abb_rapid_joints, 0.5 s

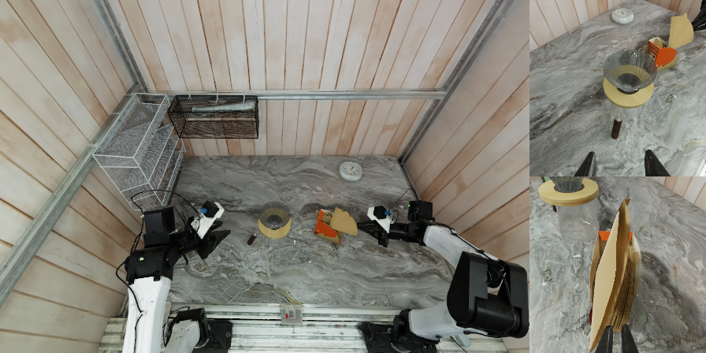R joints -15 90 47 -28 -63 -71, 318 -233 133, 37 83 -42, 92 -39 4, 8. L joints 9 51 57 -54 46 39, 235 220 276, 57 -64 -52, -74 -67 1, 37. Camera -65 73 892, 62 4 -78, 2 -100 -3
T_ROB_R: MoveAbsJ [-15.2,89.7,47.5,-28.0,-62.7,-70.7], vmax, fine, tool0;
T_ROB_R: g_MoveTo 7.7;
T_ROB_L: MoveAbsJ [9.1,50.9,56.7,-54.2,46.0,39.1], vmax, fine, tool0;
T_ROB_L: g_MoveTo 37.2;

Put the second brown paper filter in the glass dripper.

T_ROB_R: MoveAbsJ [-16.6,84.4,56.9,-47.7,-63.7,-73.8], vmax, fine, tool0;
T_ROB_R: g_MoveTo 5.2;
T_ROB_L: g_MoveTo 38.1;
